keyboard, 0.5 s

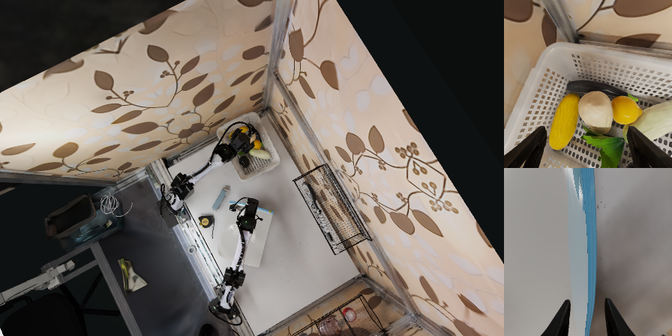R -3 1367 -88, 6 97 24, 23 -25 94, 35. L -28 1255 305, 35 76 55, 69 19 -70, 83. Camera 1404, 0 99 11, 100 0 0

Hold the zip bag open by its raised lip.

R> d1 f15 w4 x1 L> a1 f1 w8 i3 e26 j14
